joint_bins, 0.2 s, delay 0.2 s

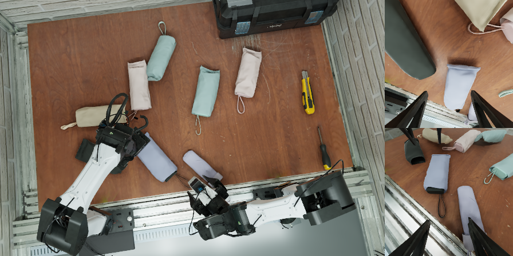R joints 101 81 29 -11 45 52, 68 -23 67, 63 45 -64, 59 -81 2, 70. L joints -30 87 58 -60 1 -70, 217 173 87, 1 -2 -100, 63 -77 2, 77. Camera 67 4 1193, 17 -3 -98, -15 -99 1

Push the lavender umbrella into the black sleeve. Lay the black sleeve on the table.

139 102 114 109 131 135 189 151 120 125 124 128 135 211
